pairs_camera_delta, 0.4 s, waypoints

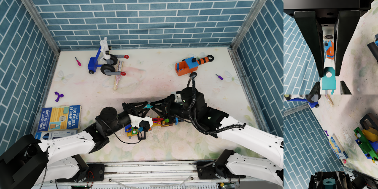R 48 47 722, -81 -11 58, 23 84 49, 16. L 19 51 731, 81 -43 40, 21 85 48, 28. Camera 833, -1 -51 -86

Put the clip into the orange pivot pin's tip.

R: position x=+5 y=-5 z=+4 rotation rx=+0.4 ry=+1.8 rz=+1.5 grip=-16 | L: position x=+2 y=-2 z=-3 rotation rx=-0.1 ry=+0.5 rz=+0.1 grip=+1
